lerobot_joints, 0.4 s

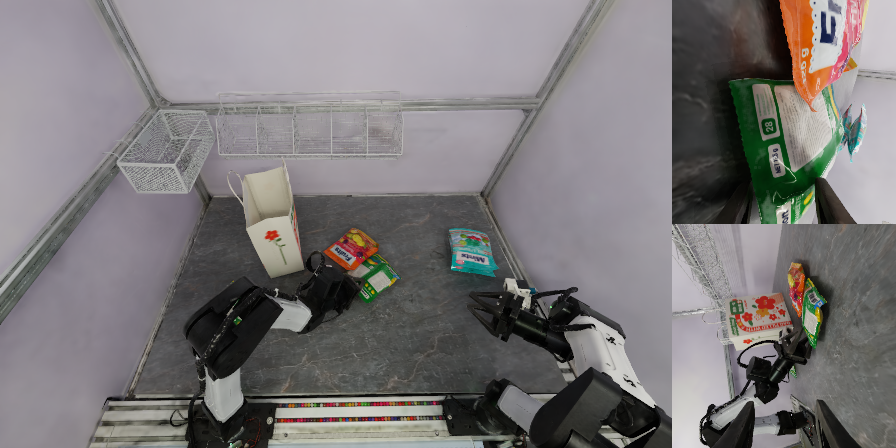R joints -43 67 38 -71 -74 -7, 213 -282 170, 62 74 -27, -22 -17 -96, 45. L joints -41 108 42 33 8 -85, 327 -15 28, 53 -65 -55, 36 -42 84, 44. Camera -47 58 792, 64 -1 -77, -2 -100 0
{"right_j1.pos": -42.7, "right_j2.pos": 67.0, "right_j3.pos": 37.9, "right_j4.pos": -70.6, "right_j5.pos": -74.3, "right_j6.pos": -7.1, "right_grip.pos": 46, "left_j1.pos": -41.4, "left_j2.pos": 108.2, "left_j3.pos": 41.7, "left_j4.pos": 33.3, "left_j5.pos": 7.5, "left_j6.pos": -84.6, "left_grip.pos": 45}

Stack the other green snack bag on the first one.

{"right_j1.pos": -42.7, "right_j2.pos": 67.0, "right_j3.pos": 37.9, "right_j4.pos": -70.6, "right_j5.pos": -74.3, "right_j6.pos": -7.1, "right_grip.pos": 47, "left_j1.pos": -41.7, "left_j2.pos": 108.0, "left_j3.pos": 41.5, "left_j4.pos": 33.0, "left_j5.pos": 6.8, "left_j6.pos": -85.1, "left_grip.pos": 16}
